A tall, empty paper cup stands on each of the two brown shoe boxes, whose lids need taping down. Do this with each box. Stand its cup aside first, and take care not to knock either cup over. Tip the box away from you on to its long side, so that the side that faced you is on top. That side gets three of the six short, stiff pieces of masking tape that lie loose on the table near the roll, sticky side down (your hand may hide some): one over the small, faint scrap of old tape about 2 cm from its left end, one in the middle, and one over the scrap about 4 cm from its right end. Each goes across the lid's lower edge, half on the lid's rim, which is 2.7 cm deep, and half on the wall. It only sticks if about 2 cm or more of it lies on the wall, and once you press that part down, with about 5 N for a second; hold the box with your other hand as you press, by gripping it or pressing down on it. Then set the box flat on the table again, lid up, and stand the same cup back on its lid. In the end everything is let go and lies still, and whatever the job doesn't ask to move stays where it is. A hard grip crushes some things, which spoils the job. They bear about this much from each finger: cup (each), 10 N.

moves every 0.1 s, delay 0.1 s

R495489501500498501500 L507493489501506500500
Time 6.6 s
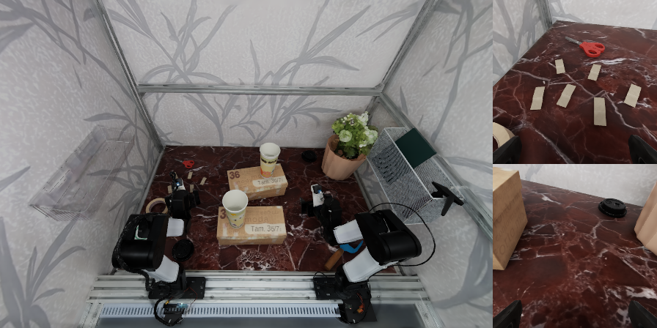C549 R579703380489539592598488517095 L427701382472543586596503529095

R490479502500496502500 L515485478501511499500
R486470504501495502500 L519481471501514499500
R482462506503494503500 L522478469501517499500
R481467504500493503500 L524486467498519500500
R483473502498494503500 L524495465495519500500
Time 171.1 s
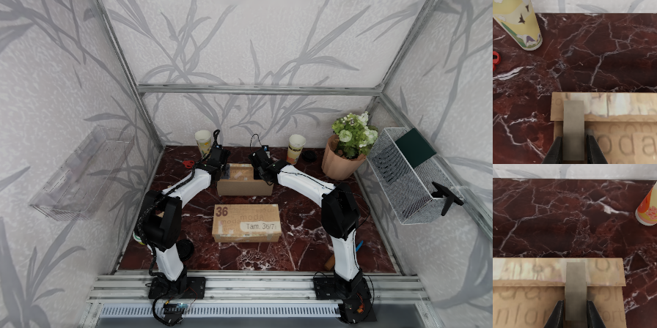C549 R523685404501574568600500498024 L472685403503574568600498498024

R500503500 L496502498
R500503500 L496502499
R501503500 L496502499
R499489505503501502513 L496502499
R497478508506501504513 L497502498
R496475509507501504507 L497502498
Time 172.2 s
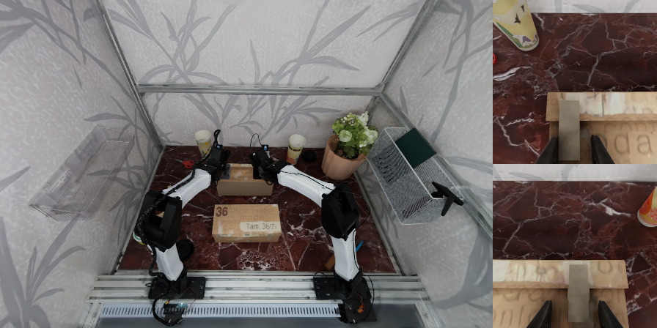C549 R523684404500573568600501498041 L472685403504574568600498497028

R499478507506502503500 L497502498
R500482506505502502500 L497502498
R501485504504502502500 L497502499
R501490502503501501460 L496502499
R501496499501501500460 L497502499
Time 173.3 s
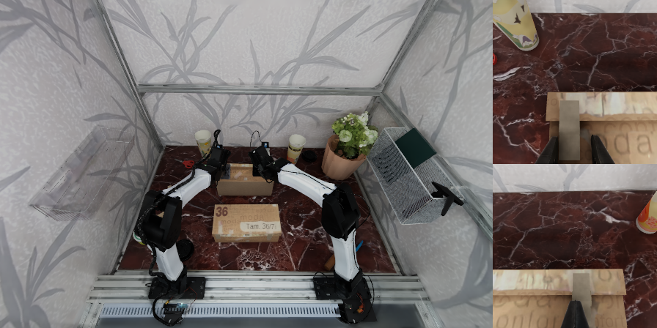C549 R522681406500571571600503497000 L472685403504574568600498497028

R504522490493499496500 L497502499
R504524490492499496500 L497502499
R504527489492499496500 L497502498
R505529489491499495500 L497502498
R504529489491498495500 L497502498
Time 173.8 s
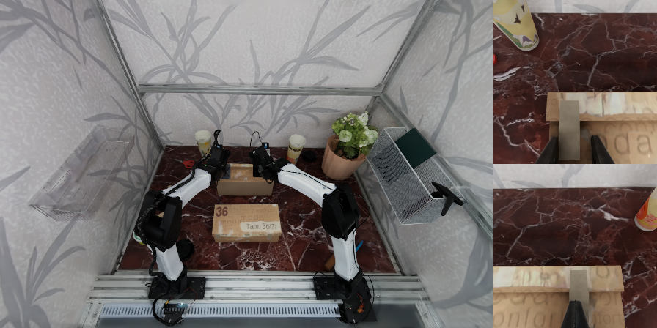C549 R523682405501572570600502497000 L472685403504574568600498497028

R504529489492498496500 L497502499
R503528490492498496500 L497502498
R503527490492498496500 L497502498
R502523492493499497500 L497502498
R502523492493499497500 L497502499
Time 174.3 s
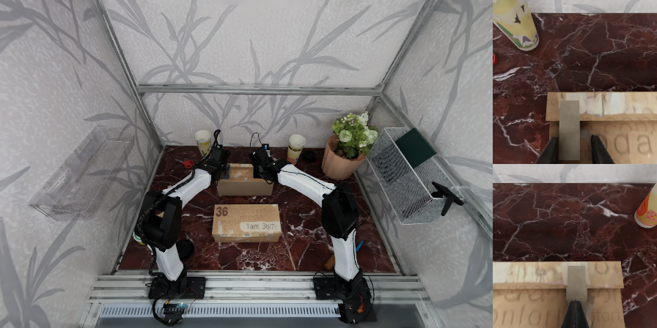C549 R523683404501573568600501497000 L472685403504574568600498497028

R502522493494499497500 L497502499
R502519494495499497500 L497502499
R502516495496499497500 L497502498
R502515495496499498500 L497502498
R502517495496499498500 L496502499
R502519495496499498500 L496502499
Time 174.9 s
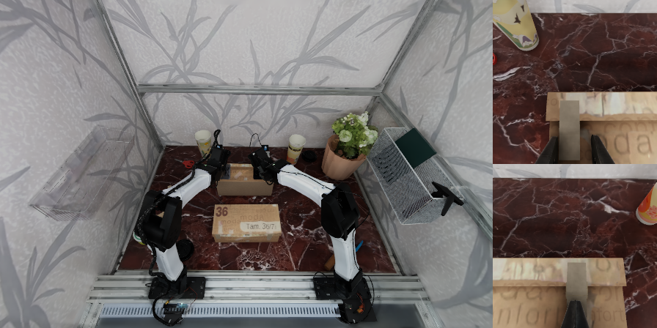C549 R523685404501574567600500498000 L472685403504574567600498497028

R502519494495499497500 L497501499
R502519494495499497500 L498501500
R502519494495499497500 L498501500
R502519494495499497500 L497501500
R502519494495499497500 L497500500
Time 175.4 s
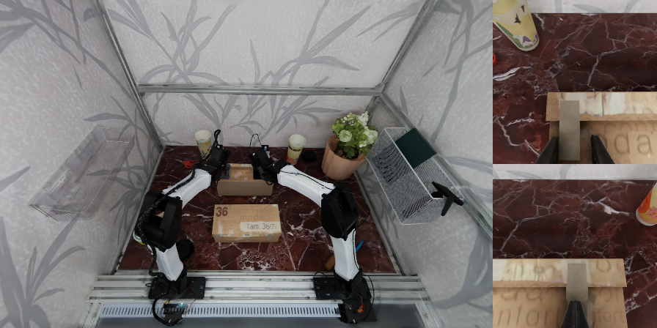C549 R523685404501574568600500498000 L472685403503574568600498497028

R502519494495499497500 L498500500
R502519494495499497500 L498500500
R502519494495499497500 L498500500
R502519494495499497500 L498500500
R502519494495499497500 L498500500
R502519494495499497500 L498500500
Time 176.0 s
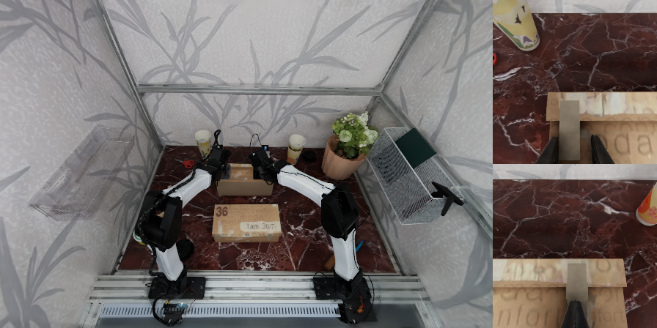C549 R523685404501574568600500498000 L472685403503574568600499497028

R502519494495499497500 L498500500
R502519494495499497500 L498500500
R502519494495499497500 L498500500
R502519494495499497500 L498500500
R502519494495499497500 L498500500
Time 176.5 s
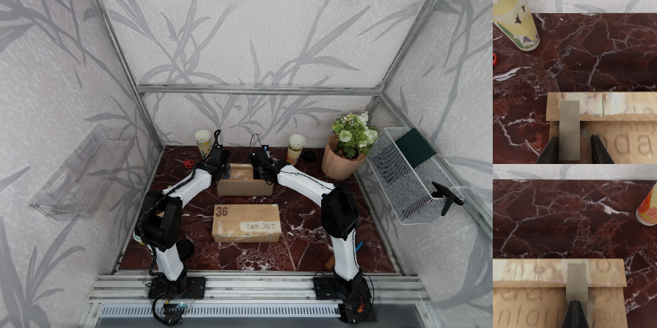C549 R523685404501574568600500498000 L472685403503574568600499497028

R502519494495499497500 L498500500
R502519494495499497500 L498500500
R502519494495499497500 L498500500
R502519494495499497500 L498500500
R500504499499500500500 L498500500
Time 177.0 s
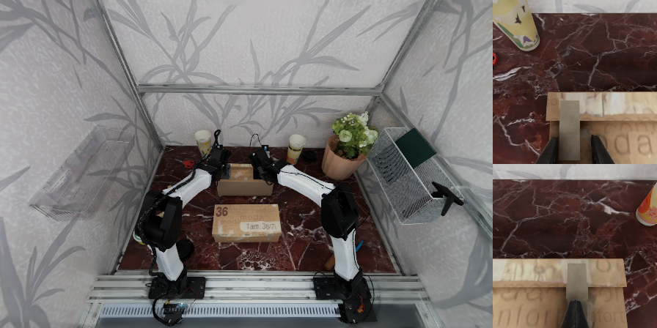C549 R523685404501573568600500498000 L472685403503574568600499497028

R499490504503500502500 L498500500
R497476509507501504500 L498500500
R497474509507501504500 L498500500
R496474508507501504500 L498500500
R496475508507501504500 L498500500
R497475508507501504500 L498500500
R497475508507501504500
R497475508507501504500 L498487507505499499513
R497475508507501504500 L499475515509499497513
R499477505507494505500 L498475515509499497508
R501481500506487506500 L498477513508499497500
R503487494504481506500 L498477513508499497500
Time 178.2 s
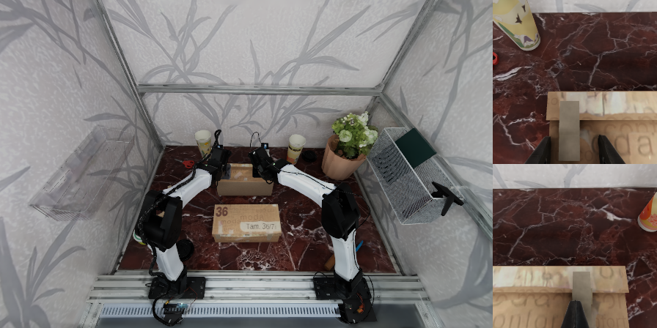C549 R522682405498571571600503500000 L472685403502574567600500497041

R504491492503477506500 L499477513509499497500
R500494493502475507500 L499477513508499497500
R496496491502473507500 L499477513508499497500
R493497489502472507500 L500477512508500497500
R493496488503471507500 L503479510508500497500
